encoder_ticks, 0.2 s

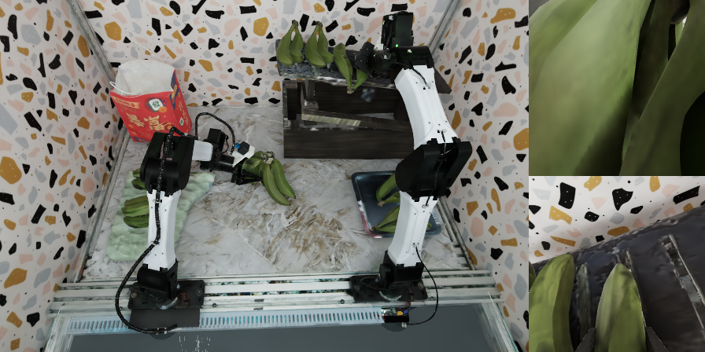R joints 3 119 133 -49 -1 29, 566 -270 337, 82 6 -57, -22 -89 -40, 35. L joints -14 134 81 -20 76 69, 382 43 48, -16 -96 -22, -99 15 6, 60. Camera -179 46 851, 56 -2 -83, -3 -100 0
2079,3397,3557,1490,2038,2375,35,1891,3578,2975,1820,2918,2831,60

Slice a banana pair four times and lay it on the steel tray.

2077,3375,3553,1523,2093,2391,29,1891,3578,2975,1820,2918,2831,54
